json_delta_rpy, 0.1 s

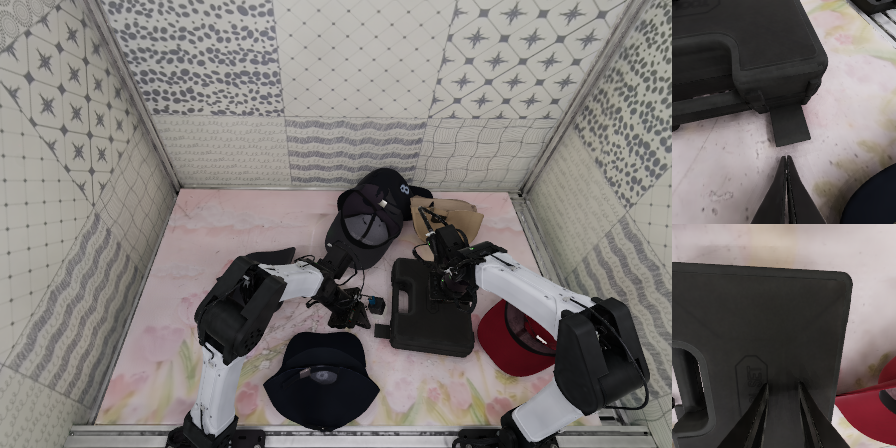R 310 -214 81, 22 -10 -97, -11 -99 7, 32. L 266 -18 14, -23 -66 -71, -94 35 -1, 2. Camera -109 69 884, 63 -1 -78, 0 -100 1

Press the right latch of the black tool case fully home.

{"right": {"position": {"x": 0.3, "y": -0.1, "z": -0.3}, "grip": 0.35}, "left": {"grip": 0.02}}
